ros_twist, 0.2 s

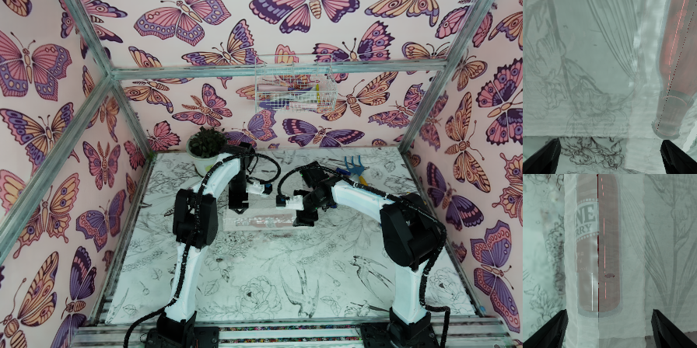R 375 -45 60, 14 44 -89, 99 -1 15, 74. L 431 150 66, -2 2 -100, -100 -1 2, 90. Camera -121 65 889, 64 0 -77, -2 -100 -2

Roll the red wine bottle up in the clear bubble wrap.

right_twist: {linear: {x: 0.002, y: 0.026, z: -0.056}, angular: {x: -0.01, y: 0.02, z: 0.01}}
right_gripper: {position: 0.075}
left_twist: {linear: {x: 0.001, y: 0.000, z: 0.002}, angular: {x: 0.00, y: 0.00, z: 0.00}}
left_gripper: {position: 0.091}
